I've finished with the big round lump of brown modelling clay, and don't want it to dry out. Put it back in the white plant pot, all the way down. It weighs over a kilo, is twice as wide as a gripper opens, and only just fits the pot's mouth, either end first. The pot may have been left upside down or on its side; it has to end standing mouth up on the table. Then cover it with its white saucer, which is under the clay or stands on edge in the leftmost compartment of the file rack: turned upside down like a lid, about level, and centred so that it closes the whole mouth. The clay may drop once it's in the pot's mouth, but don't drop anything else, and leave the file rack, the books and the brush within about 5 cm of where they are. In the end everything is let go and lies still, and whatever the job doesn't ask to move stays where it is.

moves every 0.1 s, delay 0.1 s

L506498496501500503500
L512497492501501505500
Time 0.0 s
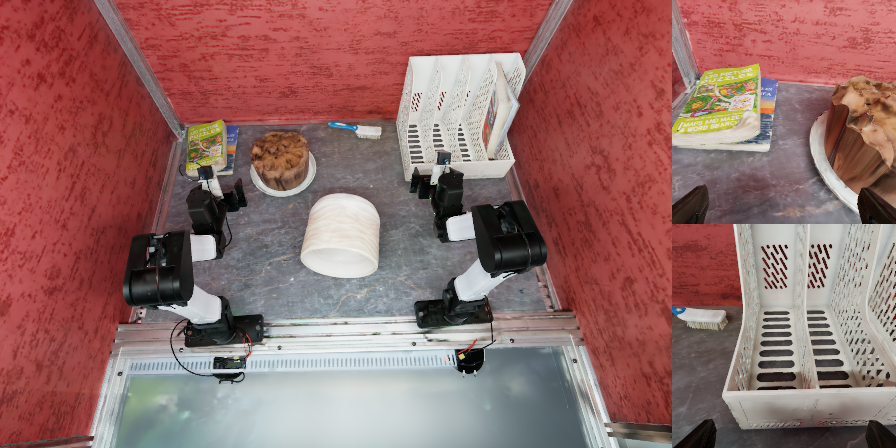C562 R572711409496528596600495506089 L421708392494529595600495508089

L523494485503501510494
L529488480505501515494
L526486481506500516500
L522482480508499517495
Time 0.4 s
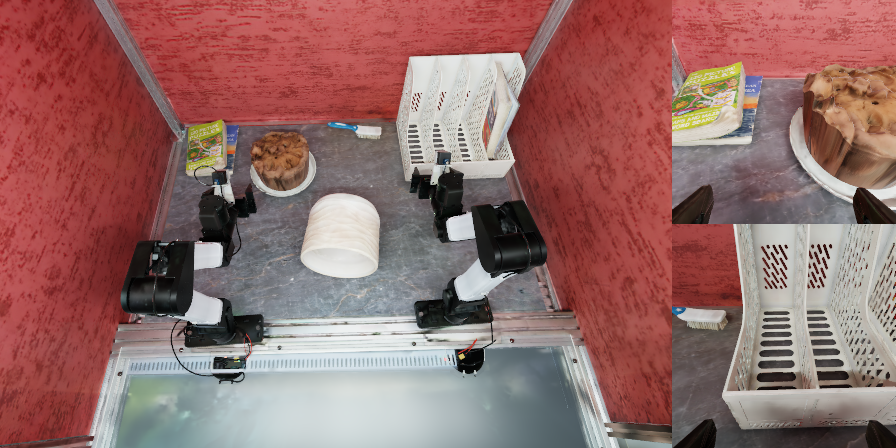C562 R572711409496528596600495506089 L431708388497528596600502503084

L520481480508498518495
L522481478509499518500
L522478477510499518495
L520478475509498519495
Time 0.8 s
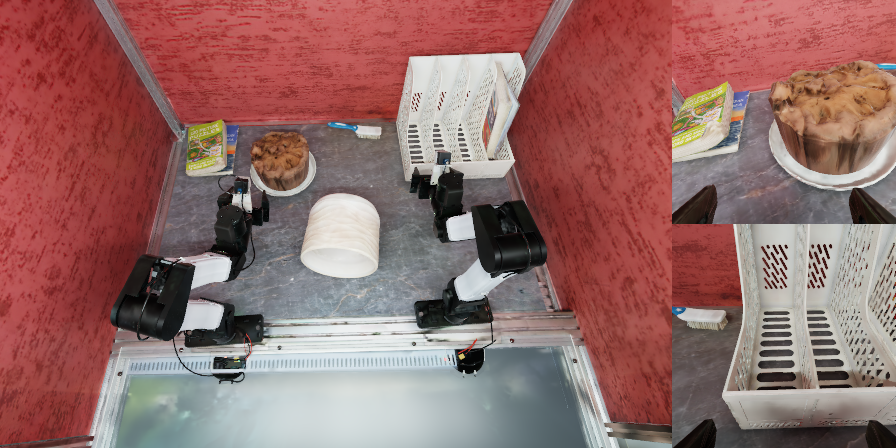C562 R572711409496528596600495506089 L442704381498522597598519498078

L518477476510498518500
L516476475510498518495
L513480473508497519495
L512480473508497519500
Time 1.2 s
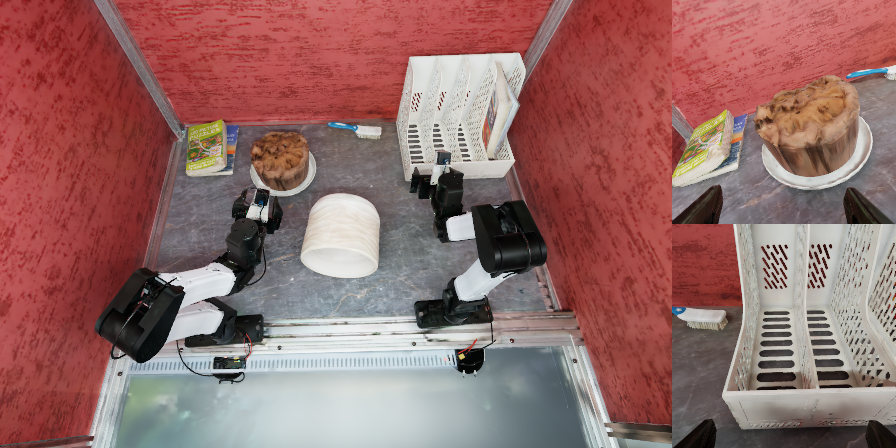C562 R572711409496528596600495506089 L453698373500513599594535496071

L511479471508497519495
L509482470507497520495
L508485469506497520500
L508485469505497521494
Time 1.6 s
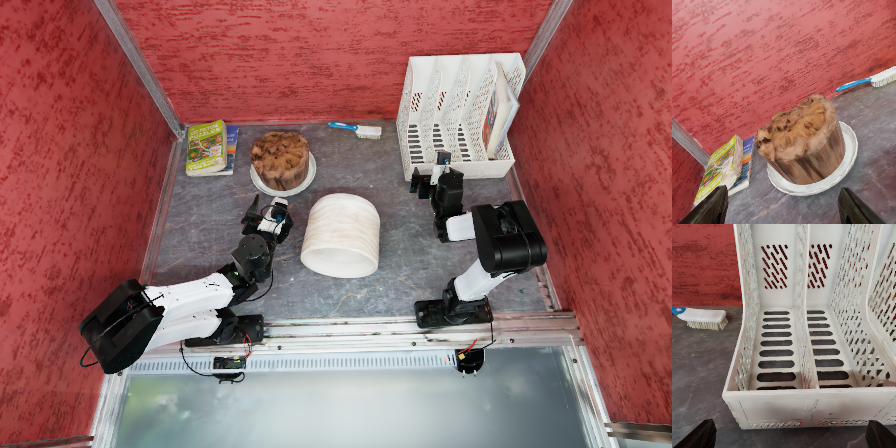C562 R572711409496528596600495506089 L462690364503503600587550496065

L508486468505498522494
L507487470504498521500
L508487469505499521495
L509488469505499522495
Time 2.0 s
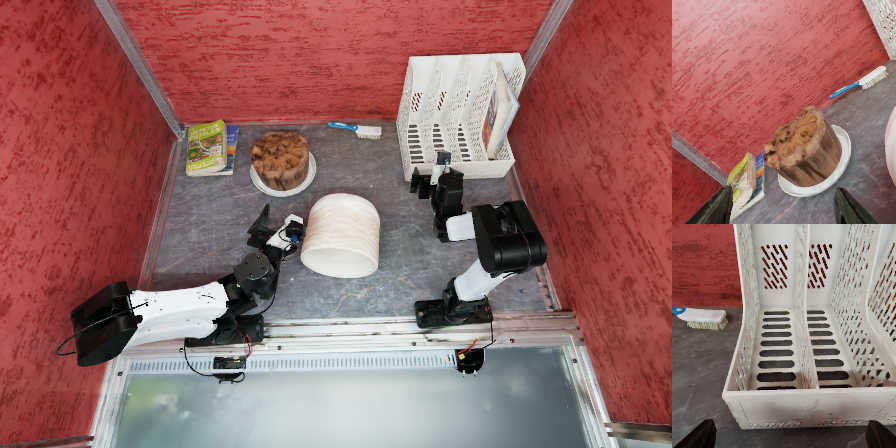C562 R572711409496528596600495506089 L468685353509498600576565495059

L508488473504499520500
L510487473505500519500
L512485471505502519500
L511485477504501514500
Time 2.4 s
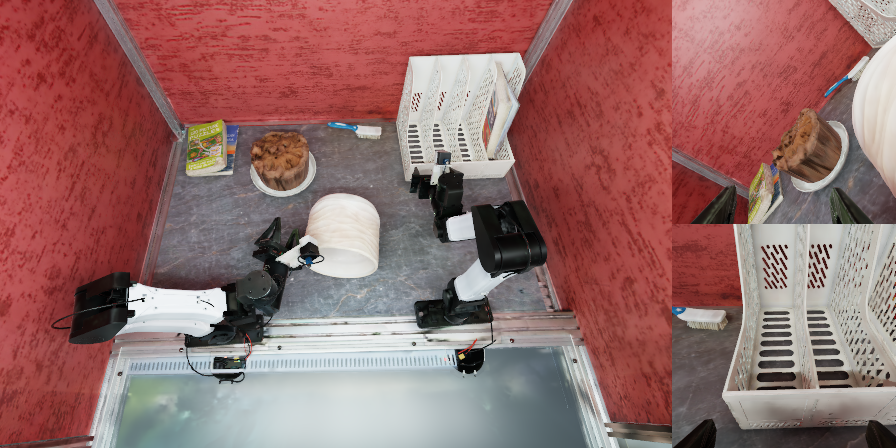C562 R572711409496528596600495506089 L474684342515497599559580493055

L513487479504502514494
L516491478505502517494
L523496475506505520500
L526498475506506521500
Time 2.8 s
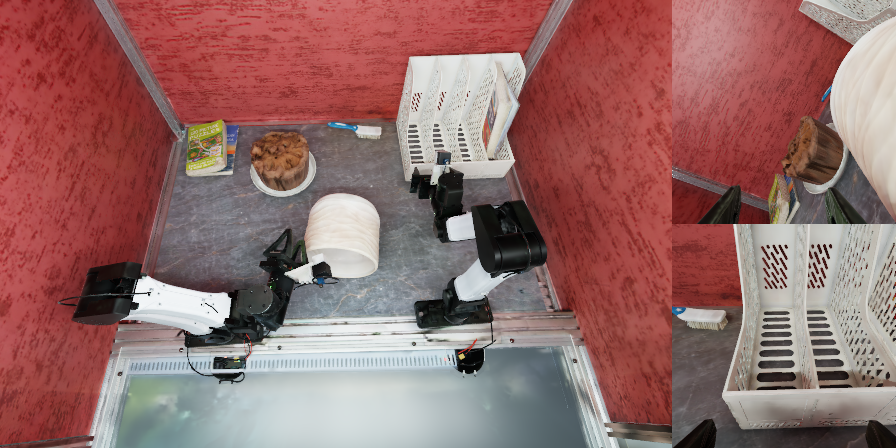C562 R572711409496528596600495506089 L482684333524497597538592493049

L526501481507506520500
L525500485506506516500
L521501490505504512500
L519501492504504509500
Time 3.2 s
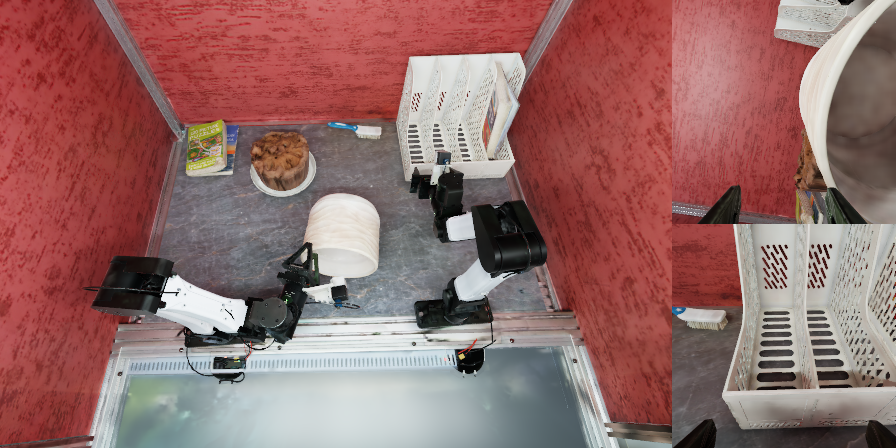C562 R572711409496528596600495506089 L489687328530498595517599496049

L518500493504504506500
L518500493503505505500
L517499494502505504500
L515496494502505502500
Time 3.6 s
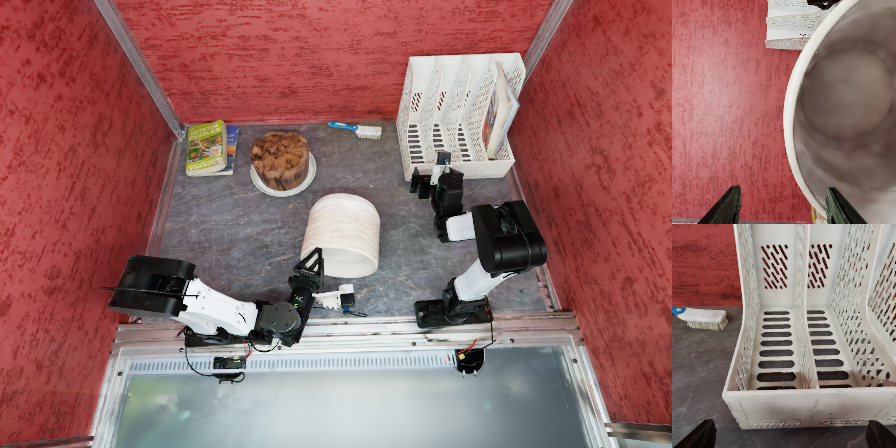C562 R572711409496528596600495506089 L494690327533499594504600500049

L513497495501504501500
L512500495501504502500
L512498495501504501500
L513499495501504502500
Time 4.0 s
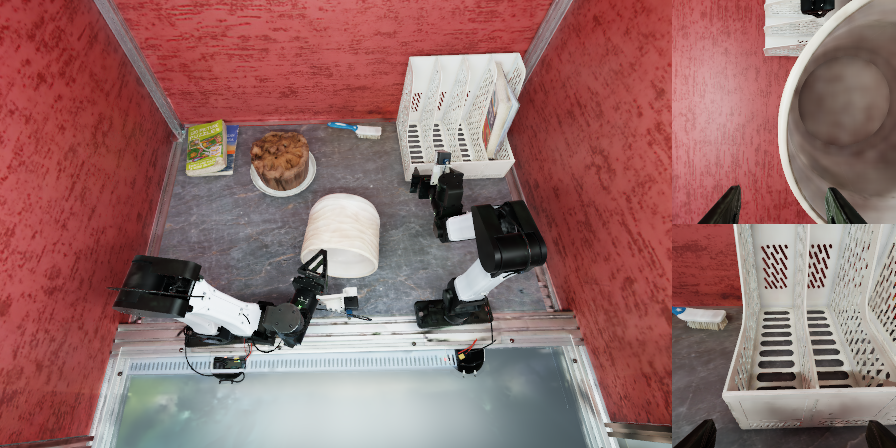C562 R572711409496528596600495506089 L496691326535499594500600501049

L513500495501504502500
L510498496501503500500
L508497497
L507495497500502498500
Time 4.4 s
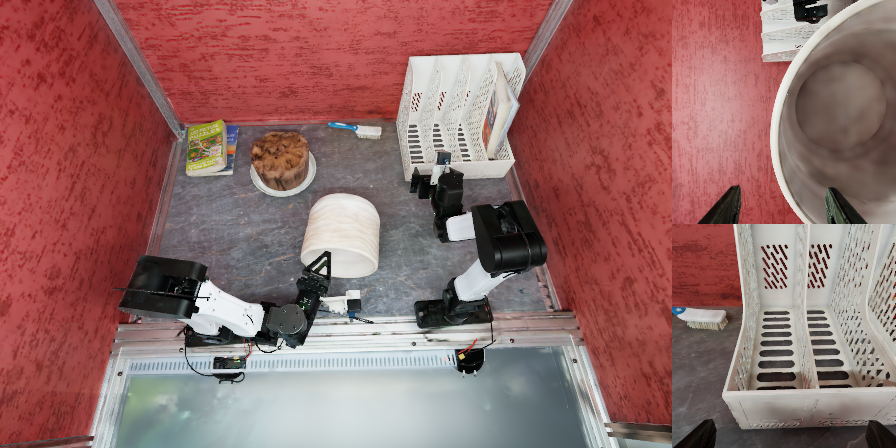C562 R572711409496528596600495506089 L498692326537500593496600502049

L506494497500502497500
L505494498500502497500
L505494498500502497500
L505495498499502497500
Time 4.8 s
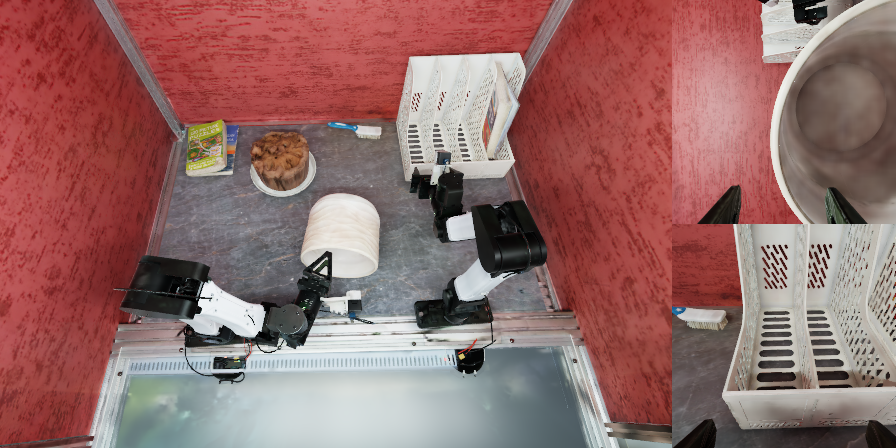C562 R572711409496528596600495506089 L498692325537499593496600502049

L503497498
L502499499
hold
hold
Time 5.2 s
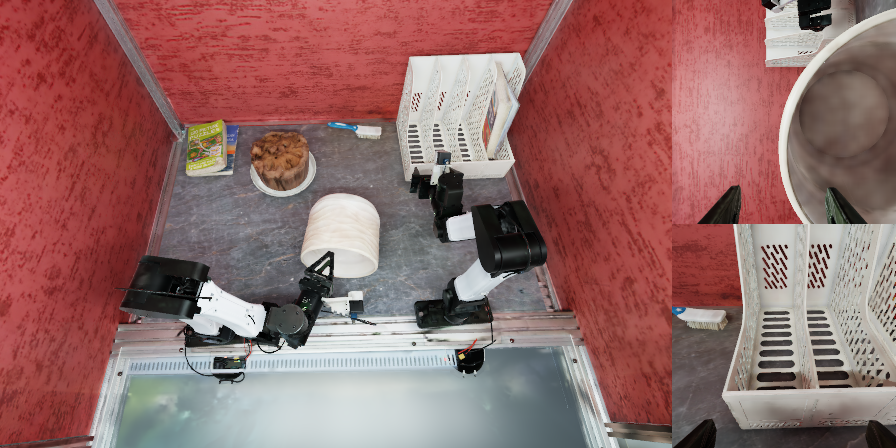C562 R572711409496528596600495506089 L499691325539499592498600502049

hold
hold
hold
hold
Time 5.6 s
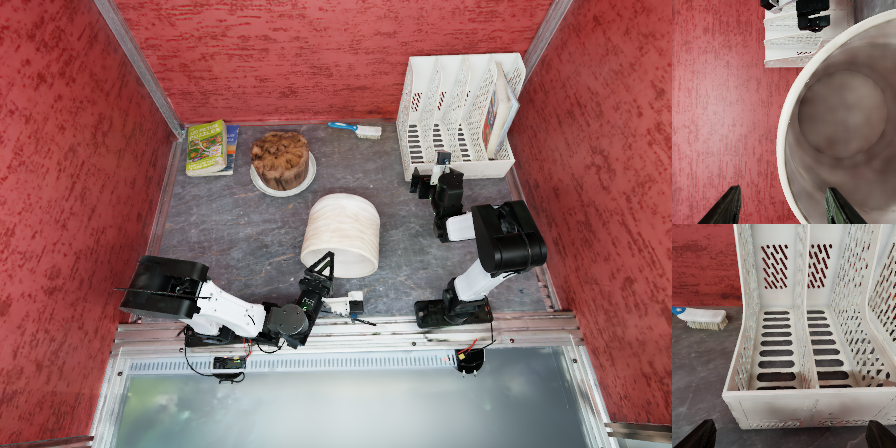C562 R572711409496528596600495506089 L499691325539499592498600502049

hold
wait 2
L502500504
L504500508
L509500514
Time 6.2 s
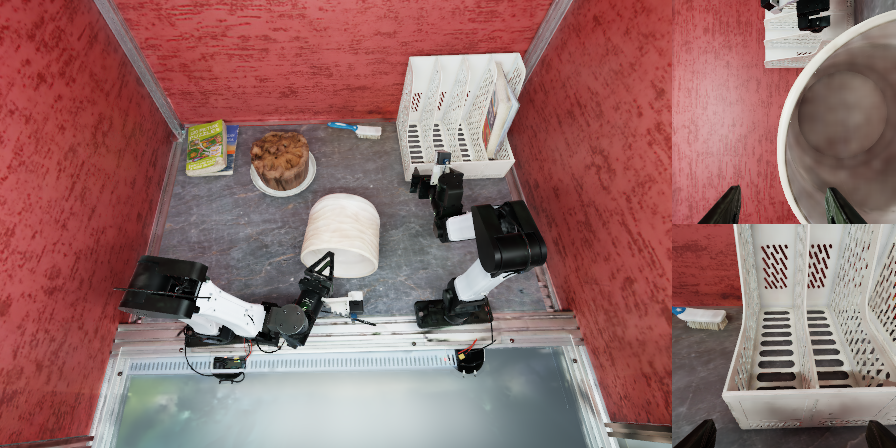C562 R572711409496528596600495506089 L500691325540499592499600502049

L513501520
L516503523501500501493
L518505523501501502493
L516504519500501501490
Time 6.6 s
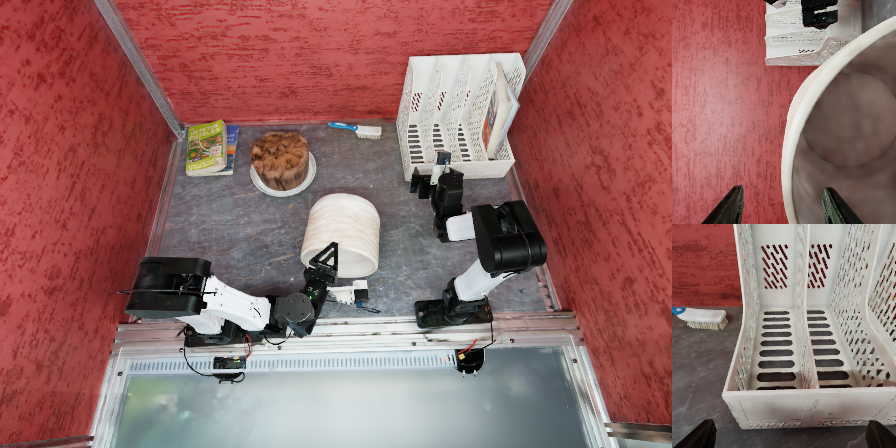C562 R572711409496528596600495506089 L502691332537499593499600502045

L515501515500502500493
L511501509500502500485
L506504505500501501488
L503506502500501502482
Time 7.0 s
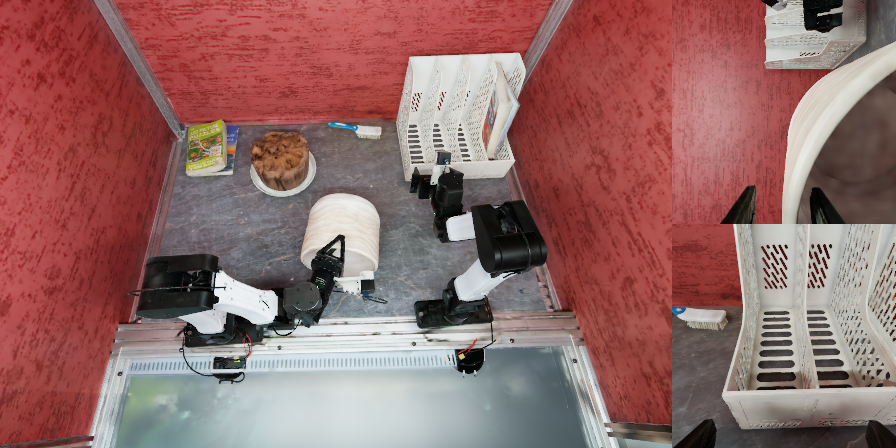C562 R572711409496528596600495506089 L506690336538498592500600502028

L502505502500500501488
L501505502500500501494
L501504503
L500502502
